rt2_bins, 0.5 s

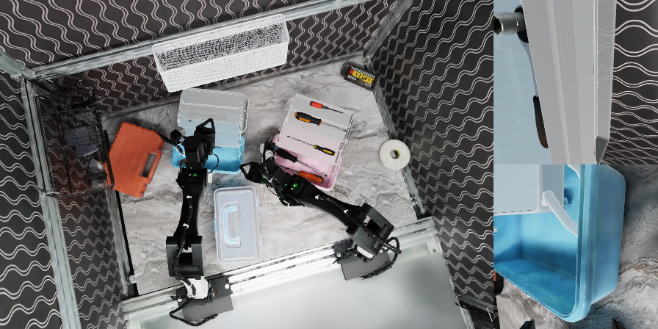R 391 34 104, 53 54 -65, -21 -66 -72, 47. L 564 127 157, 79 -41 -46, 40 -21 89, 47. Camera 212 85 1246, 17 -4 -98, -26 -97 0

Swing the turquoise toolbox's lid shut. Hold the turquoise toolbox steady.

0 129 129 125 128 128 127 129 131 127 126 129 129 129 130
